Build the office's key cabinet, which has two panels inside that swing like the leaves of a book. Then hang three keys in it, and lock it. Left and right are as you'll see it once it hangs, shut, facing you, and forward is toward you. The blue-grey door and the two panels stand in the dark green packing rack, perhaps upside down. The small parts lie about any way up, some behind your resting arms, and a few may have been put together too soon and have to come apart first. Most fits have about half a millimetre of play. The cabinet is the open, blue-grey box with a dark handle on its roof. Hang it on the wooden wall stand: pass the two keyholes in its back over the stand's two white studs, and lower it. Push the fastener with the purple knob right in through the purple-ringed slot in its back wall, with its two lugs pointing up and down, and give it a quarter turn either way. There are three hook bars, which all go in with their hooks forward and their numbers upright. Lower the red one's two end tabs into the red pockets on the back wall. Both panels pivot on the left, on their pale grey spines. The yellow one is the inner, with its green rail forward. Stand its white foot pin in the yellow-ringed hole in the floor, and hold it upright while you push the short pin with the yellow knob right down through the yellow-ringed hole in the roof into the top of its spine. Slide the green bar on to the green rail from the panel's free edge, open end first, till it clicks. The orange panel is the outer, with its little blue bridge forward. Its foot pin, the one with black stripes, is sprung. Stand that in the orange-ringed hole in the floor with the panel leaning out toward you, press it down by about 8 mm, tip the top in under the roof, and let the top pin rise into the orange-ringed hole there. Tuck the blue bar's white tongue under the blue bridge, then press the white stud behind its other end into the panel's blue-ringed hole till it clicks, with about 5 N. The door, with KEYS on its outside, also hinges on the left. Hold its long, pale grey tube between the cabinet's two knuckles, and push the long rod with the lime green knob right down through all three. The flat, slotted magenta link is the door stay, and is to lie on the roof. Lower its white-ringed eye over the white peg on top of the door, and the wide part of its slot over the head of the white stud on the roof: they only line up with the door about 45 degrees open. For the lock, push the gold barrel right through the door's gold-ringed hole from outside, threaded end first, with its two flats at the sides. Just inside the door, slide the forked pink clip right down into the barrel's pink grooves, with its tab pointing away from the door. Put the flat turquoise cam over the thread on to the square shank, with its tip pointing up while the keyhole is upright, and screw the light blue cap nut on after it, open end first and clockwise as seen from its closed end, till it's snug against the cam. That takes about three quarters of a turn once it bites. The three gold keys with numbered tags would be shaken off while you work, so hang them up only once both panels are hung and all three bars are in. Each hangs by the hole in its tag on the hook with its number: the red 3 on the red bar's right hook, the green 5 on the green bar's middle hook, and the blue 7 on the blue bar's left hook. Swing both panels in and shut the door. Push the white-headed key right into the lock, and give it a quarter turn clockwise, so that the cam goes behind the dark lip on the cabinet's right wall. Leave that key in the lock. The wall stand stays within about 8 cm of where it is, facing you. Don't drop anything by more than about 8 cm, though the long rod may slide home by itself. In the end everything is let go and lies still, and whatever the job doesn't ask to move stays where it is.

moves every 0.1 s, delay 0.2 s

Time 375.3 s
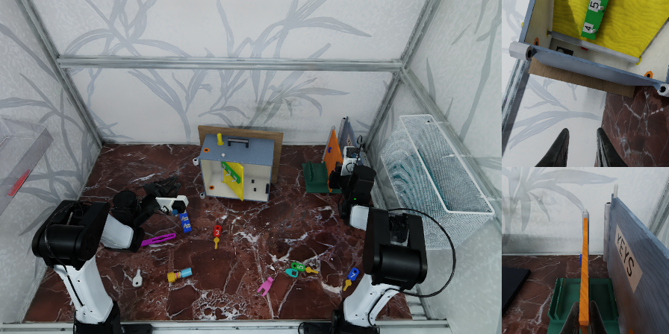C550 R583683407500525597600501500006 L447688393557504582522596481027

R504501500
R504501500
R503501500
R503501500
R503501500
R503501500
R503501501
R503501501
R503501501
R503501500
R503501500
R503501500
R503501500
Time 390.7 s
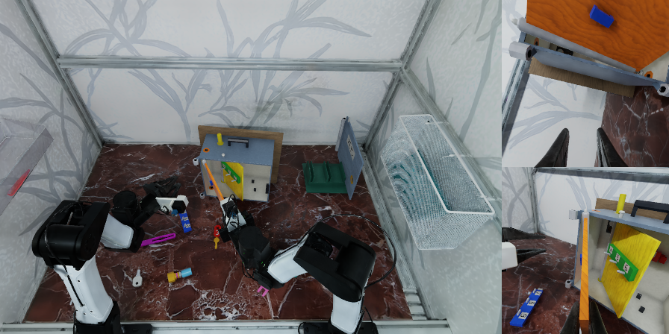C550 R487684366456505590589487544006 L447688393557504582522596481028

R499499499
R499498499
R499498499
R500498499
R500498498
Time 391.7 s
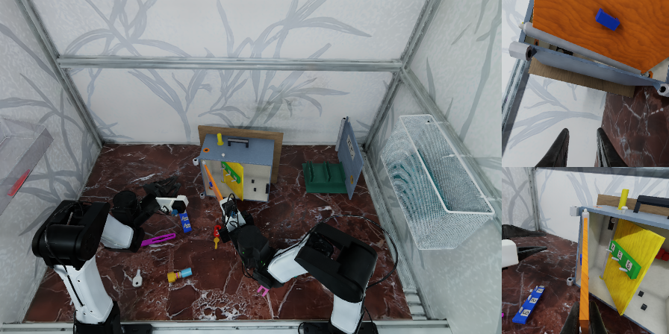C550 R487684366456507589588488545006 L447688393557504582522596481028

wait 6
R499498498
R498498496501499500495
R498498497
R499498498
hold
hold
hold
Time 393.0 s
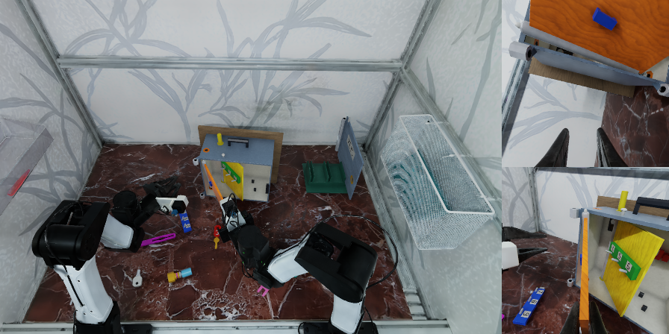C550 R487684366455506589589488545006 L447688393557504582522596481028

hold
R500502498
R499504498
R499507498
R499510498
R499511499
R499513499
R499514499498499497495
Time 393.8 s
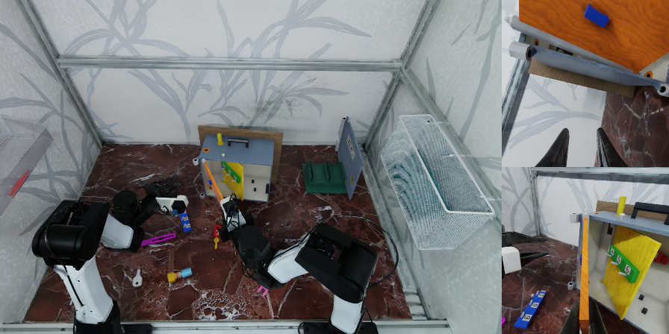C550 R487682366455503589589489545006 L447688393557504582522596481028

R499515499498499497495
R499516499498500496495
R499515500498500496495
R499513500498500497495
R499509500
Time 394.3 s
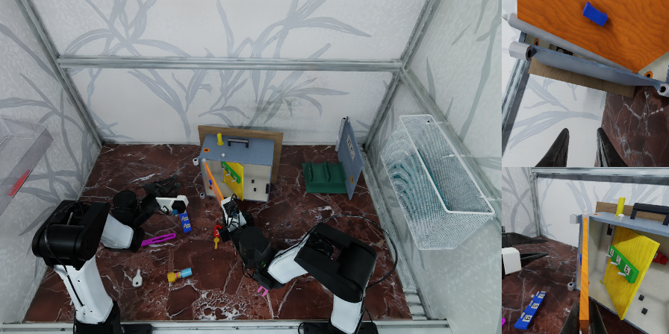C550 R487683366455504589589489545006 L447688393557504582522596481028

R500505499
R500503499
hold
hold
hold
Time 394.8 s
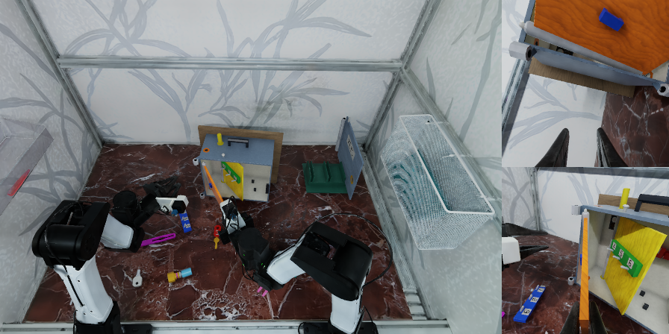C550 R487686366455506589588487545006 L447688393557504582522596481028

R502501502500501499495
R504502504500502498495
R507502505499503498495
R509503507499505497495
R511503508499505497495
R510505507499505496495
R510508506498505495495
R508509505498504496495
R505509503498503496495
R503510501498502496495
R503510501498502496495
R505510503498502496495
R505509503498502496495
R505509503498502496495
R505509503498502496495
R505509503498502496495
R504509503498502496495
R503509502498502496495
R503509501498502496495
R503509501498501496495
R503509501498501496495
R503509501498501496495
R503508501498501497495
R502508501498501497495
R502508501498501497495
R502508501498501497495
R502508501498501497495
R502507501498501497495
R502506501498501498495
R502506501
R503506500
R500500500500500500495
hold
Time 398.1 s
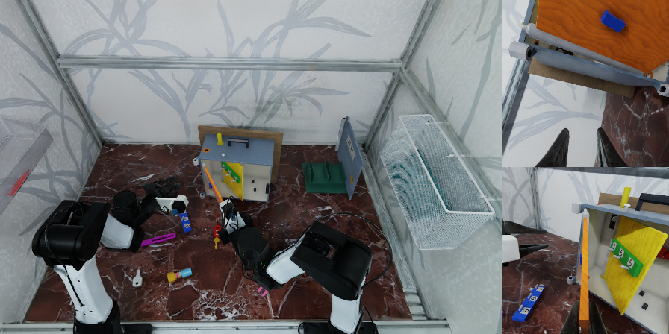C550 R487686366455506589588487545006 L447688393557504582522596481028

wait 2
R499499500
R499498499500499501495
R498498498
R497497498500499502495
R498497498
R498497498
R498497498
R498497498
R498497498
R498497498
R498497498
R498497498
R498497499
R499497499
R499497499
R499497499
R499497500
R499497500
R499498500
R499498499
R499498500
R499498500
R500503501499499500495
R501506501498500499495
R501509501497500498495
R501511500497499497495
R501514500496499496495
R501515500496499496495
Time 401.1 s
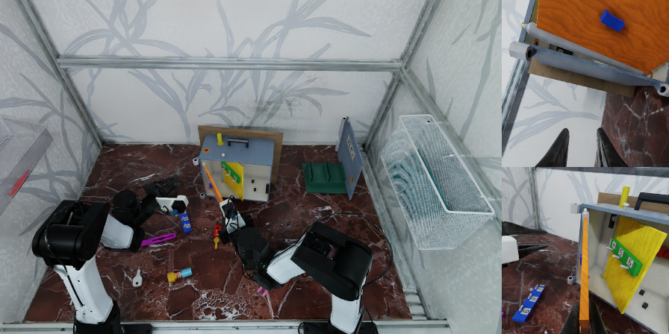C550 R487686366456506589589488545006 L447688393557504582522596481028

R502515502494499496495
R502514504493499495495
R502514503493499495495
R501515502494499495495
R501516501495500495495
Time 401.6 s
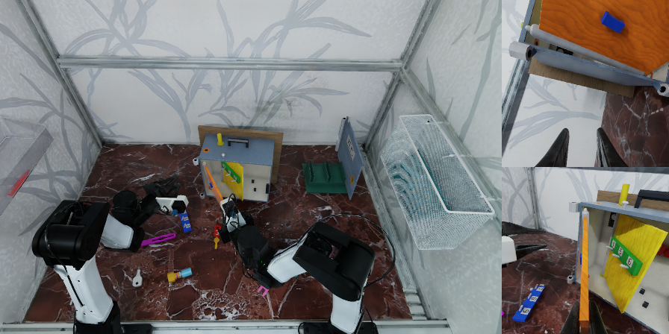C550 R487686367456509589589489545006 L447688393557504582522596481028

R501516500496499495495
R502516500496499495495
R502515500496499495495
R501515499496499496495
R501514499497500496495
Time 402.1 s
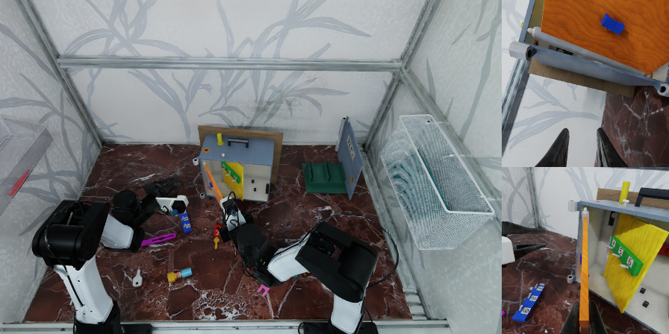C550 R487686367456510589588489545006 L447688393557504582522596481028

R501514499497500496495
R502512501495500496495
R502511502494500496495
R502510503492500496495
R502509503492500496495
R502509504491500496495
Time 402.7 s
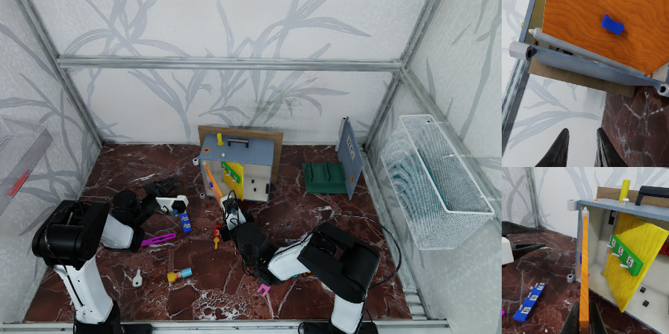C550 R487685368456512589589490546006 L447688393557504582522596481028

R502509504491499496495
R502509504492499496495
R502509504492499497495
R502508504492500497495
R502508504492500497495
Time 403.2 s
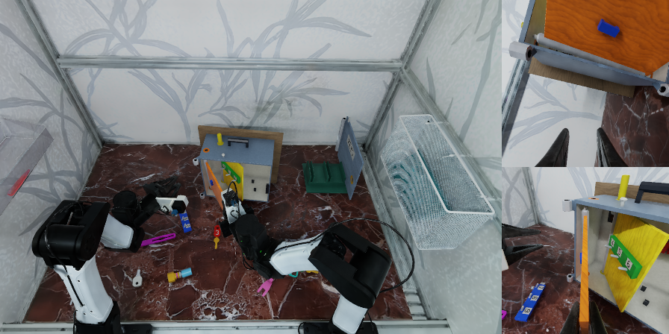C550 R488684370455518588588494546006 L447688393557504582522596481028

R502507504492500497495
R502507504492499497495
R502507504492499497495
R502506504492499497495
R502506504492499497495
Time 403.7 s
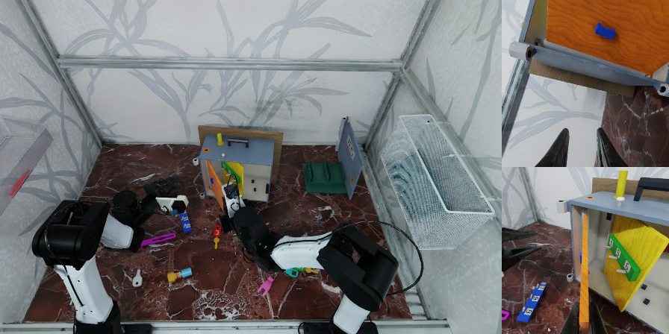C550 R488682372456523586589498546006 L447688393557504582522596481028

R502506504493499497495
R502507502494499497495
R501509501496499497495
R501509499497499497495
R501510499497499497495
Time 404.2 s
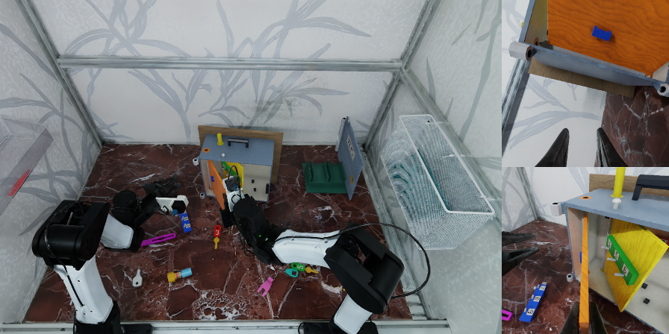C550 R488681374455528585589501546006 L447688393557504582522596481028

R501509499497499497495
R501510499497499497495
R501510499497499497495
R501510499498499497495
R500508499497499497495
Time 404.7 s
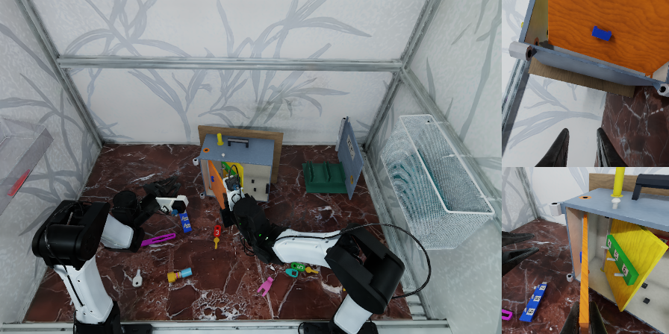C550 R488681374455528585589501546006 L447688393557504582522596481028

R500506499497499497495
R500504500496500497495
R500503500497500497495
R500498500498500498495
R500494500500499500495
R500491500
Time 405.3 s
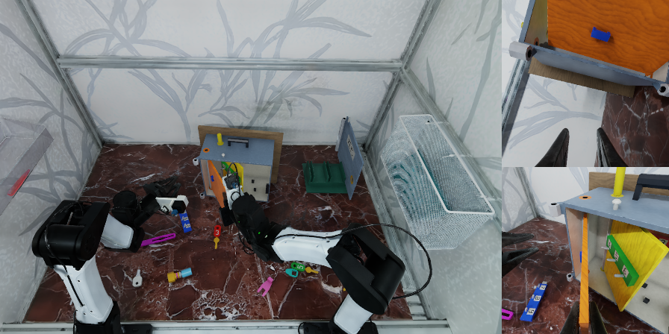C550 R488680374456530584589501546006 L447688393557504582522596481028

R499488500502500501495
R499489500
R499490501
R499490501
R498489501
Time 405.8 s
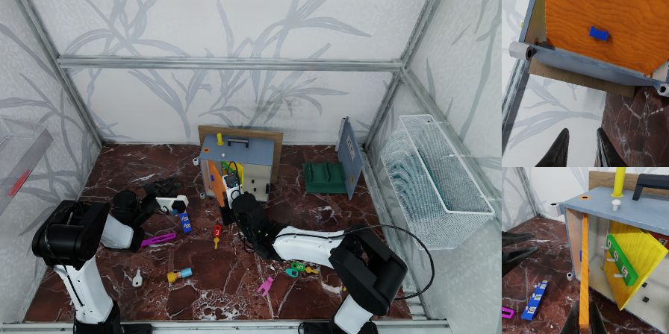C550 R488680374456532584589501546006 L447688393557504582522596481028

R498488501503500502495
R498488501503500502495
R498488501503500502495
R498489501503500502495
R498490501503500502495
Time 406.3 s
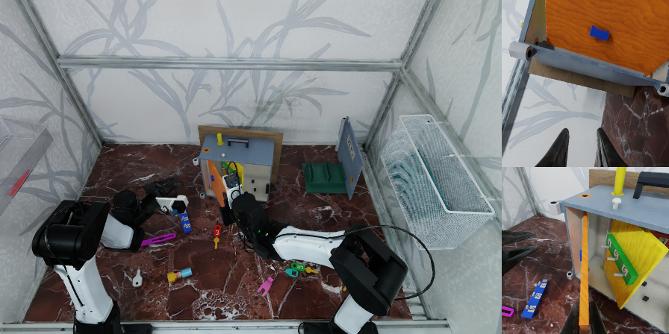C550 R488680374456532584589501547006 L447688393557504582522596481028

R498490501503500502495
R499491502503500502495
R499492502
R499493502
R499493501
R499493501
R499493501
R499493501
R499493502
R499493502
R499494502
R499494501
R499494501
R499494501
R499494502
R499494501
R500493502
R500492503501501501495
R500491503
R499490503500501501495
R499490503
R500491503
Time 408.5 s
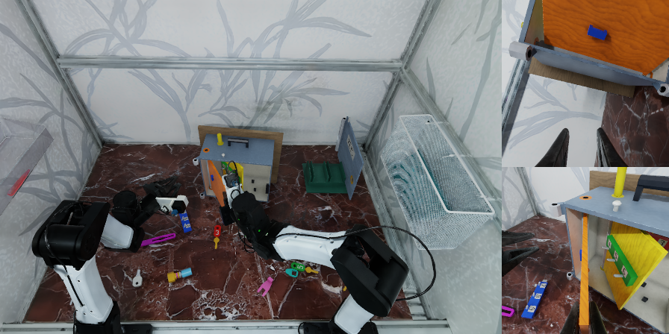C550 R488679374456532584588500547006 L447688393557504582522596481028

R500492502
R500492502
R500492502
R500492502
R500493502
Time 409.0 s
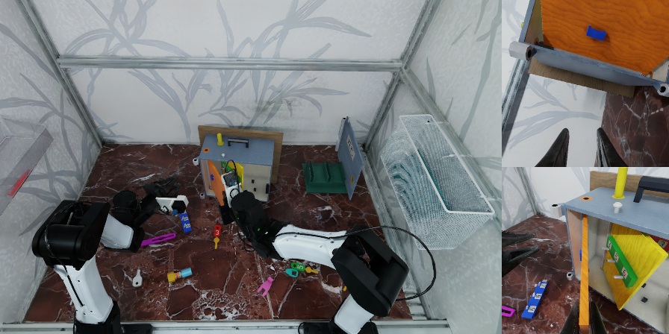C550 R488679374456533584588500547006 L447688393557504582522596481028

R501494502
R500495502
R500495501
R500495501
R500496502
R500496502
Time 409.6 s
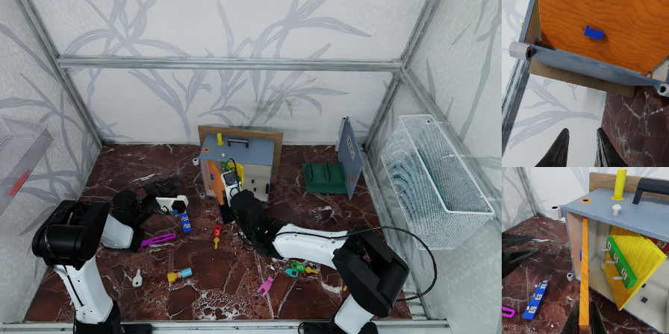C550 R488678375456533584589501546006 L447688393557504582522596481028

R500497502
R500497501
R500497501
R500497501
R500497501
R500497501
R500497501
R500497501
R500497501
R500497501
R500497501
R500497501
R496498499500503501495
R492498497500505501495
R490498495500507501495
R491498497500508501495
R491498497500508501495
R491498497500508501495
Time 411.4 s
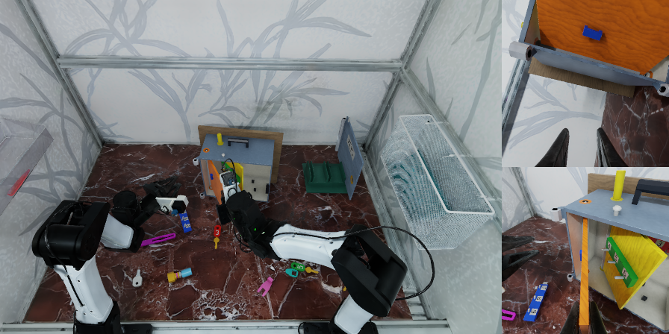C550 R486678374460533586591501542006 L447688393557504582522596481028

R491498497500508501495
R491498497500508501495
R493498498501506501495
R495498499501504501495
R497498500
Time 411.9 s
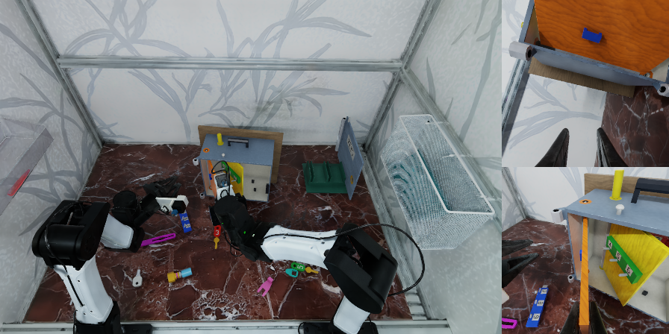C550 R484678373467533589594501534006 L447688393557504582522596481028

R498498500
R498498500
R498498500
R498498500
R498498501
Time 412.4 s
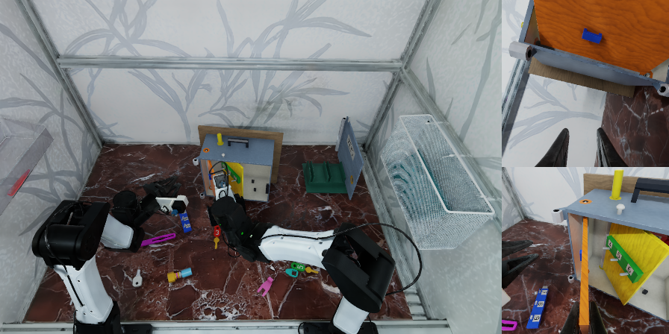C550 R483678373468533589594501533006 L447688393557504582522596481028

R499498501
R499498501
R499498500
R499498500
R499498500
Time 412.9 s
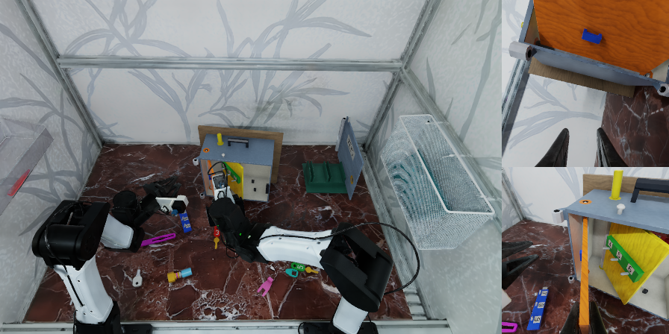C550 R483678372469533589595501532006 L447688393557504582522596481028

R499498500
R499498500
R499498500
R499498500
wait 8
L502507501494500497518
L503513503487500494518
L503519505481499491510
L503520507477498489500
L503518508476497488500
L502517508476496487500
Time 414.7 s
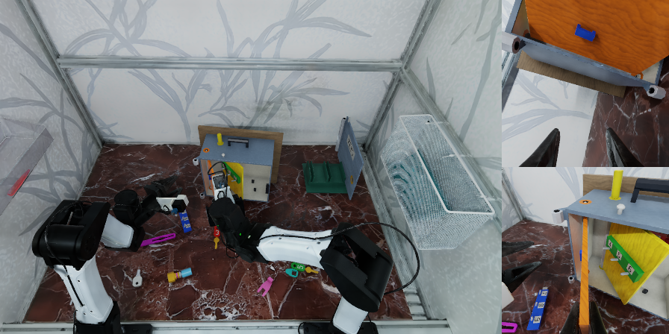C550 R483678372469533589595501532006 L448693393557511581527591468046

L501515508476495487500
L501513507476494487500
L501511507476494488500
L501510506476493488500
L501509505476493489500
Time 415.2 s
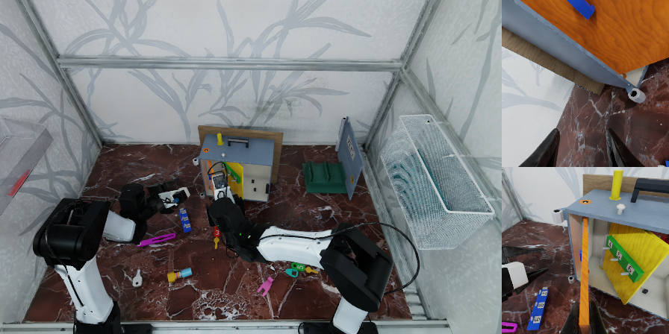C550 R483678372469533589595501532006 L448700396555527579541573446046

L500509503476492489500
L500509502476491489500
L500509501476491489500
L500507501477490490500
L500506500477490490500
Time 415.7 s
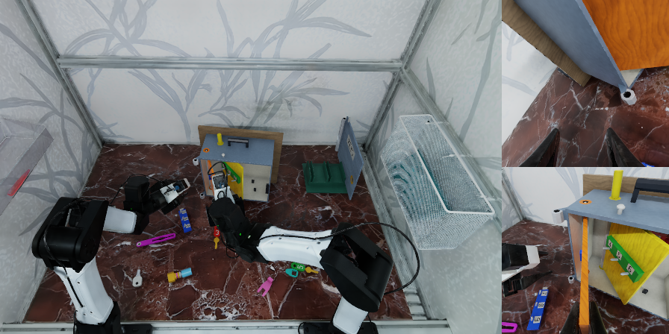C550 R483678372469533589595501532006 L448706398553543573555549432046

L500506499477489491500
L500505499477488491500
L500504498477488492500
L500504497477487493500
L500504496477487493500
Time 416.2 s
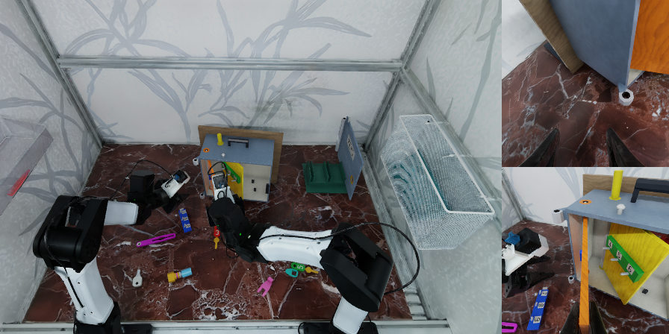C550 R483678372469533589595501532006 L448709399549557566567523430046

L499505495477486494500
L499505494476486494500
L499506493476485495500
L499507491476485496500
L499509489475484496500
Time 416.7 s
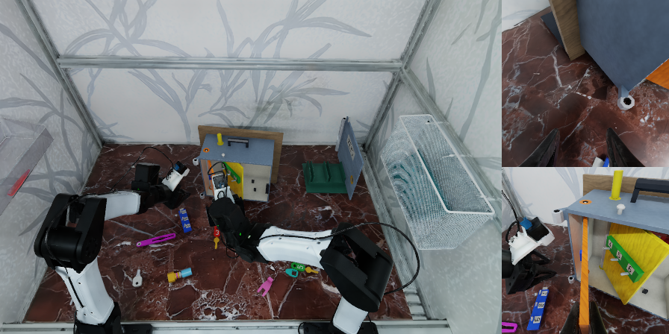C550 R483678372469532589595501532006 L448710399544569557579501438046

L498511487474484497500
L497511487474483498500
L497511486474483499500
L497510485475483500500
L497509483475482501500
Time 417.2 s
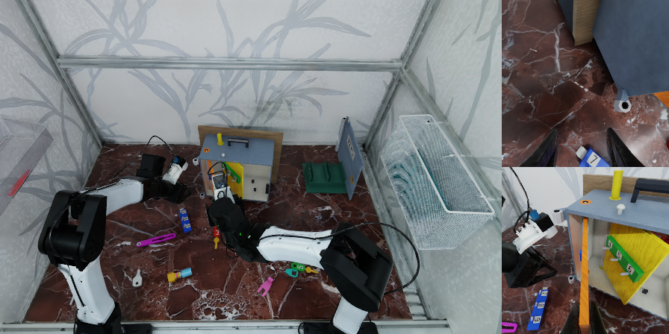C550 R483678372469532589595501532006 L448710398538580546588483456046

L497508482475482501500
L496506481476482502500
L495506481476481503500
L494505479476481505500
L495505478476481506500
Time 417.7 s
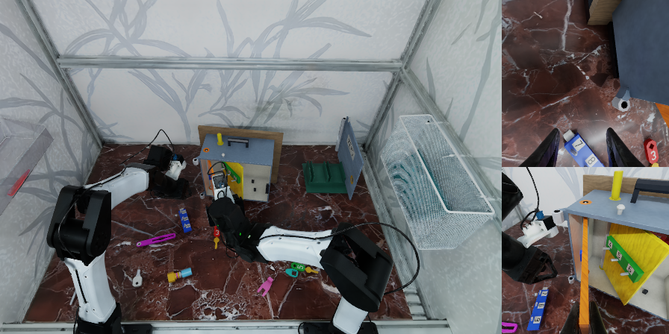C550 R483678372469532589595501532006 L448710395530590532595475481046

L494504477476481507500
L493504475476480507500
L492503474477480508500
L491502472477480510500
L492501471477480511500
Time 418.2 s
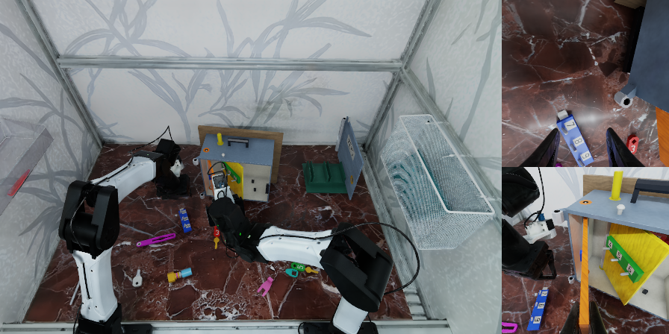C550 R483678372469532589595501532006 L448710391521596516597478507046

L491500471477481512500
L492499472479482512500
L492499473481484512500
L493503477485488510500
L493507481489493508500
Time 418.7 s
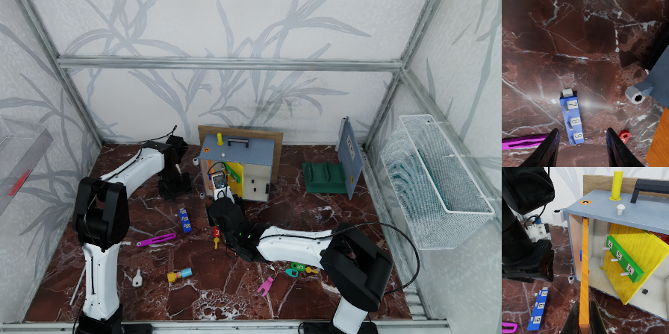C550 R483678372469532589595501532006 L448709387510599501595490531046

L493511485491496506500
L494512488493498505500
L495513488493499504500
L496514489494500504500
L496512489494500504500
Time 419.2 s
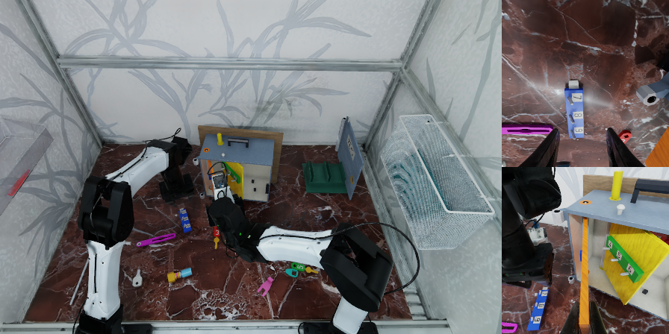C550 R483678372469532589595501532006 L448710385507600496593495537046

L495511488494500504500
L495510488494500504500
L494509488494500504500
L494508488494500504500
L494508488494500504500
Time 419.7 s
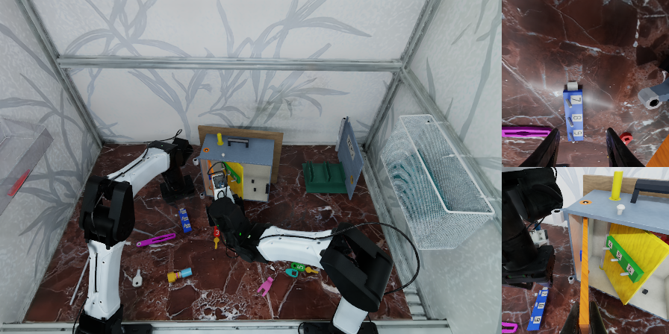C550 R483678372469532589595501532006 L448711385507600496593495537046

L495507489494500503500
L496505491495500502500
L497502493497500501500
L498500496
L499499498
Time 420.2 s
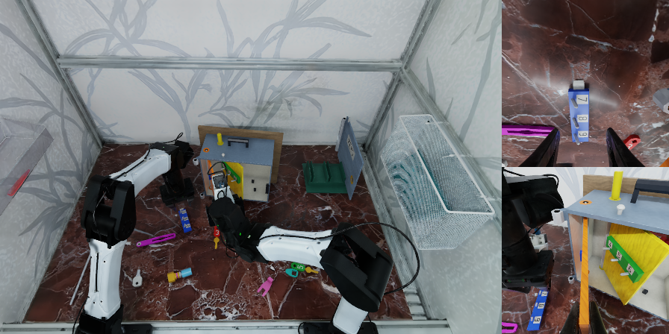C550 R483678372469532589595501532006 L447714382504600492593499537046

L500497501
L500497502
L500497502
L501497502
L501497502
L501497502
L501497502
L501497502
L501497502
L501497502
L501497502
L501497502
L501497502
L501498501
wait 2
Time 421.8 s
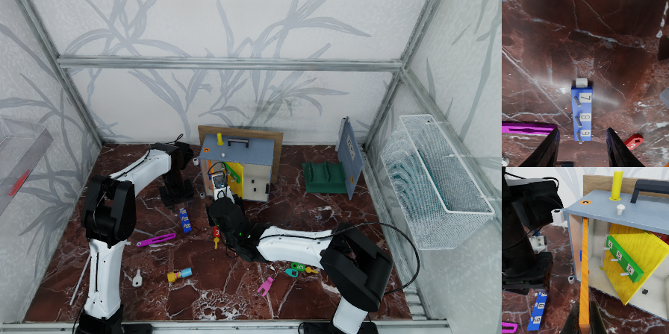C550 R483678372469532589595501532006 L447714382504600491593500537046

hold
L500506499
L499513498500500500500
L500519497
L500522496
L500520498
L500517499
L501516499
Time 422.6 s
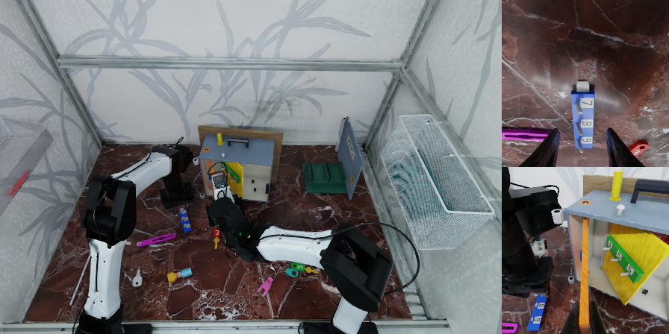C550 R483678372469532590595501532006 L447718381504600491593500537046

L501517498
L500518497
L500519496
L500518496
L500516497
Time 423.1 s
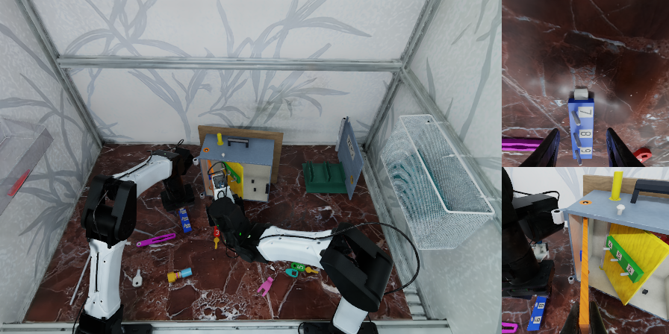C550 R483678372469532590595501532006 L447720381504600492593499537046

L500514497
L500514495497500501500
L500513495497499501500
L500513495496499501500
L500514495497500501500
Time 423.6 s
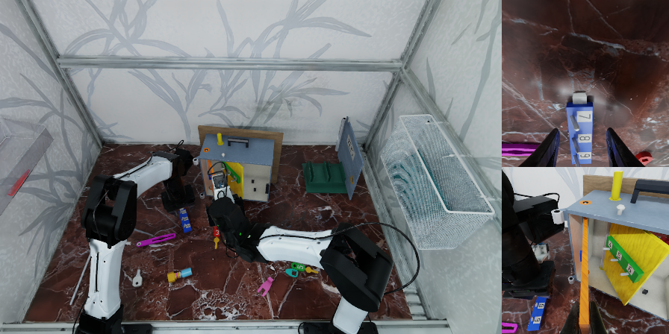C550 R483678372469532590595501532006 L447721382505600493593498537046

L500513495497500501500
L500510495
L499506497
L499502500
hold
hold
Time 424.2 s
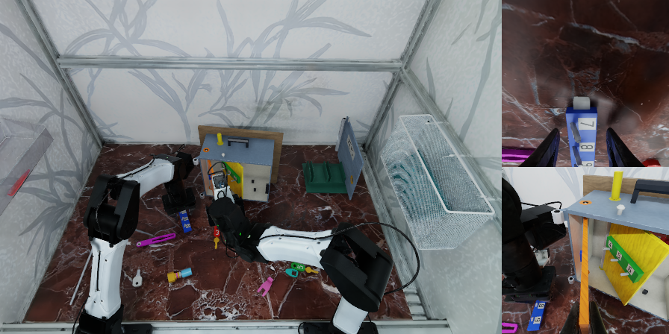C550 R483678372469532590595501532006 L447724380504600491593500537046

L499500500500500500460
L500500500500500500460
L500500500500500500476
L500500500500500500476
L500500500500500500476
